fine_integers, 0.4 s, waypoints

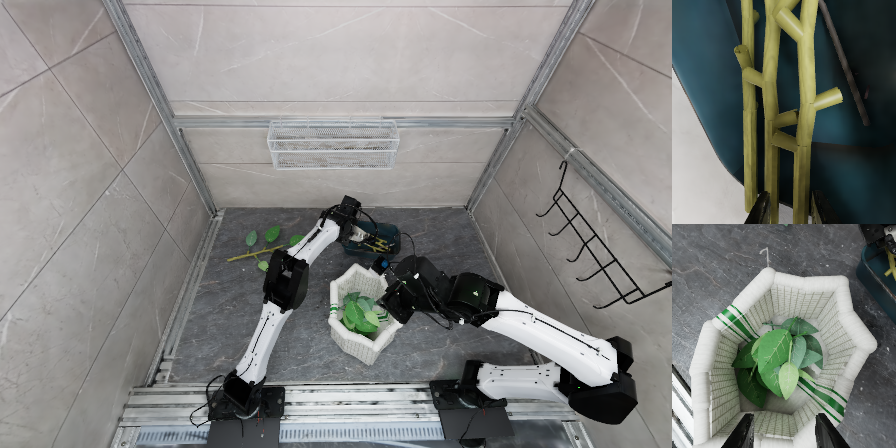R 183 -68 250, 42 43 -80, 72 -69 1, 37. L 535 -2 84, 50 -19 -84, -74 42 -53, 25. Camera -127 77 902, 65 -3 -76, -4 -100 1
18311,-6848,24981,-25420,-10937,-8540,3729,53495,-178,8358,-13998,23362,-6212,2529

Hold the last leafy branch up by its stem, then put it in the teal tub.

18307,-6854,24979,-25422,-10938,-8537,3770,53492,265,8765,-14158,23227,-6168,2580
